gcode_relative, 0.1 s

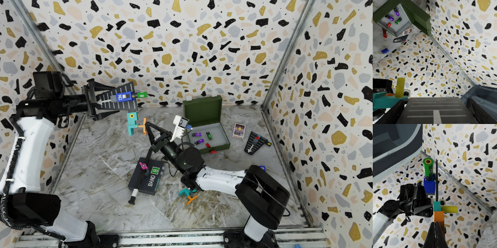R 301 64 375, 61 65 45, 69 -14 -71, 0. L 381 191 424, 48 -81 -33, 74 17 65, 77. Camera -119 -55 884, 64 -2 -77, -3 -100 0

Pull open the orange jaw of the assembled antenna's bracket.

T1 G91 G1 X-0.7 Y-0.1 Z0.1
T2 G91 G1 X0.0 Y0.0 Z0.0 A0.0 B0.0 C0.0 S35.5
